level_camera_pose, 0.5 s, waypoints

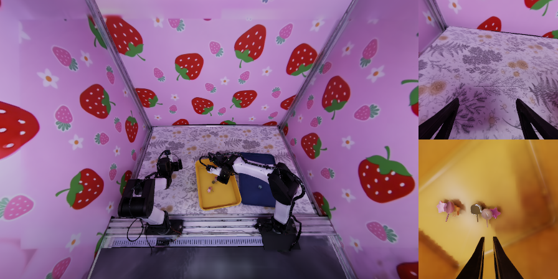R 77 837 356, -14 99 5, 38 0 92, 15. L -249 825 485, -2 51 86, 100 -7 6, 93. Camera 889, 0 78 63, 100 0 0
R519709339486599505538500592015 L438706371498551586600493506093

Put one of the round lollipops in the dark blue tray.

R517718339485599505538501592015
